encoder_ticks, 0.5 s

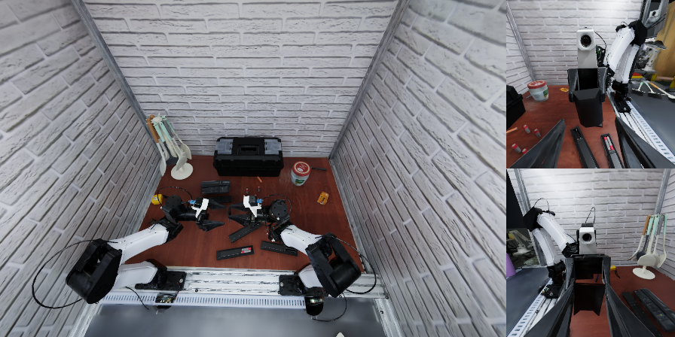R joints 34 79 28 65 -56 13, 209 -5 268, 1 99 12, 100 -1 -3, 41. L joints -24 73 27 45 65 1, 205 38 242, -1 -100 0, -100 1 1, 70. Camera -112 -102 932, 63 2 -77, 3 -100 -1
2434,2952,2366,2789,1410,2194,41,1779,2874,2350,2561,2788,2054,70

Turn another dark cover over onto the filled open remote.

2436,2946,2366,2794,1414,2192,30,1779,2874,2350,2561,2788,2054,70
